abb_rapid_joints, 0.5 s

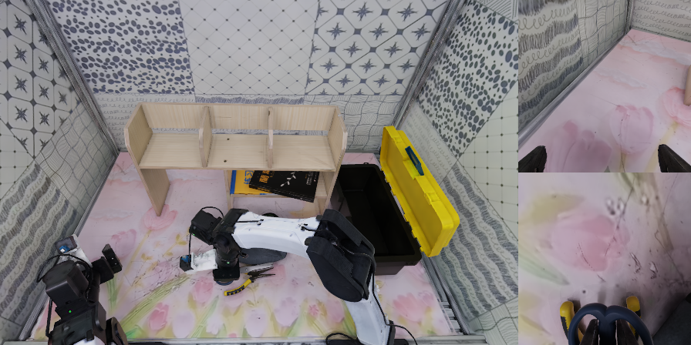R joints 59 118 88 -53 -5 -35, 192 68 46, -4 16 -99, 99 11 -2, 12. L joints 28 14 6 -14 0 0, 212 418 119, 82 43 -38, 47 -88 1, 88. Camera -117 -17 799, 68 -2 -73, -2 -100 1
T_ROB_R: MoveAbsJ [59.3,117.6,88.3,-53.1,-5.5,-35.4], vmax, fine, tool0;
T_ROB_R: g_MoveTo 12.4;
T_ROB_L: MoveAbsJ [28.4,13.8,5.9,-13.7,0.4,0.5], vmax, fine, tool0;
T_ROB_L: g_MoveTo 88.4;

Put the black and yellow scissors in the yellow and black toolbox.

T_ROB_R: MoveAbsJ [59.1,114.7,90.2,-55.6,-5.6,-35.6], vmax, fine, tool0;
T_ROB_R: g_MoveTo 0.0;
